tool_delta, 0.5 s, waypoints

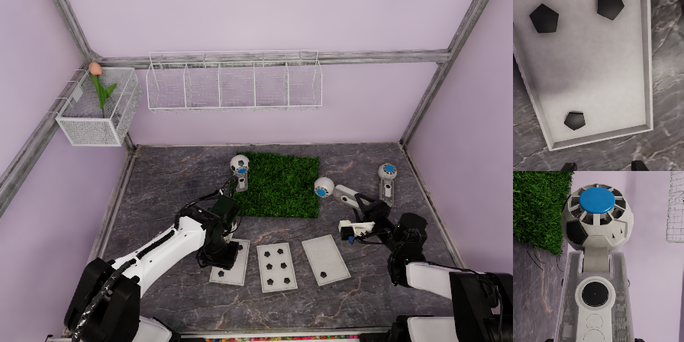R 300 733 485, -43 14 89, -5 -99 13, 47. L -97 799 325, 13 99 1, 96 -12 -26, 32. Camera 878, -1 77 64, 100 1 0

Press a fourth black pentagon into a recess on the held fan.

R498503493498489481455 L500484529508504488499
